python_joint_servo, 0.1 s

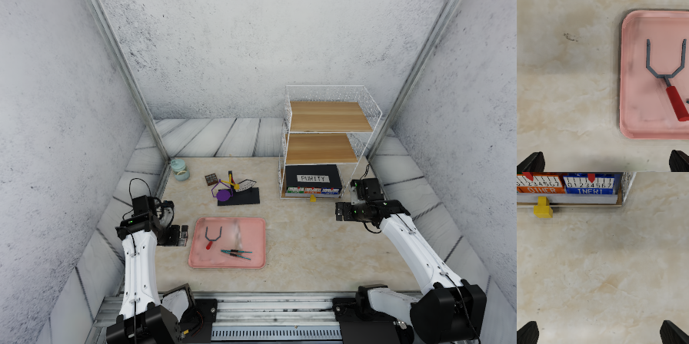R joints 6 68 58 -51 5 7, 292 -292 165, 49 -4 -87, -6 -100 1, 92. L joints 22 60 56 -69 7 20, 199 364 157, 31 -1 -95, 1 -100 1, 93. Camera -135 56 890, 66 0 -75, -1 -100 0
right.servo_j([0.099, 1.188, 1.010, -0.884, 0.085, 0.121])
right.gripper.move(0.092)
left.servo_j([0.381, 1.043, 0.982, -1.213, 0.122, 0.354])
left.gripper.move(0.093)

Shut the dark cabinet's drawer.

right.servo_j([-0.020, 1.140, 1.045, -1.043, 0.004, -0.016])
right.gripper.move(0.093)
